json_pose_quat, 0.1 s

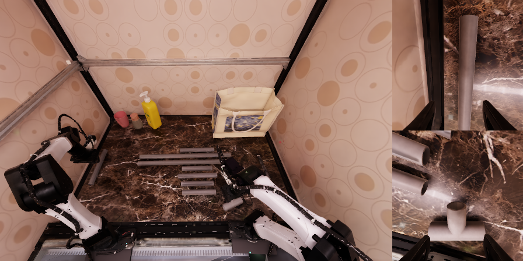R 143 -234 79, 8 2 -100, 32 -95 1, 65. L 356 493 79, 16 13 -98, -1 -99 -14, 57. Camera -55 -51 795, 64 -4 -77, -6 -100 1
{"right": {"position": [0.143, -0.234, 0.079], "rotation": [0.004, -0.986, -0.162, -0.040], "gripper": 0.065}, "left": {"position": [0.356, 0.493, 0.079], "rotation": [0.067, -0.994, 0.012, -0.081], "gripper": 0.057}}

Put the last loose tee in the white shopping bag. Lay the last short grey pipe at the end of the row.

{"right": {"position": [0.143, -0.234, 0.063], "rotation": [0.005, -0.985, -0.165, -0.043], "gripper": 0.066}, "left": {"position": [0.353, 0.492, 0.066], "rotation": [0.060, -0.996, 0.009, -0.061], "gripper": 0.059}}
